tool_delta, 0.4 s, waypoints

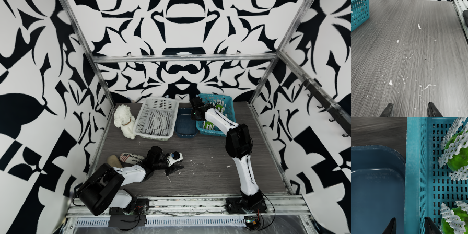R 152 811 661, 4 84 54, 99 2 -10, 33. L 28 822 322, 90 41 17, 19 -1 -98, 33. Camera 907, 0 78 63, 100 0 0

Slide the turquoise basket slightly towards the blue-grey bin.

R506503495499501501501 L500500500500500500501
